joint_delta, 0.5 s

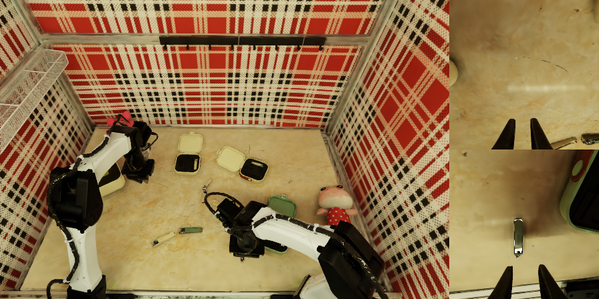R joints 49 85 51 -58 1 54, 146 -135 52, -3 -3 -100, -9 -100 4, 27. L joints -11 119 102 -73 0 -9, 394 236 90, -1 1 -100, -3 -100 -1, 15. Camera -121 -60 883, 64 0 -76, 0 -100 1

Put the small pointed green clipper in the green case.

R501491493516497506499 L500500500500500500499
